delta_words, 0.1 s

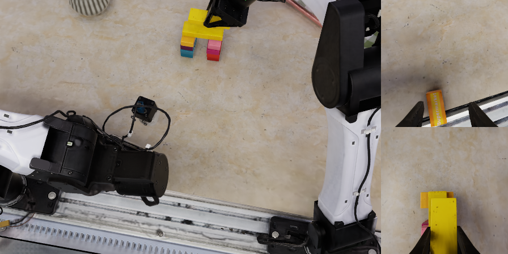R 50 606 523, -52 84 15, 20 -5 98, 29. L -76 643 217, 30 86 42, 90 -11 -42, 53. Camera 717, 1 92 40, 100 -1 0

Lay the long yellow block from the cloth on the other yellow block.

R left 10 down 16 near 4 tipnear 3 ccw 1 tipleft 1 close 11 L left 17 down 16 near 7 tipaway 2 ccw 9 open 1
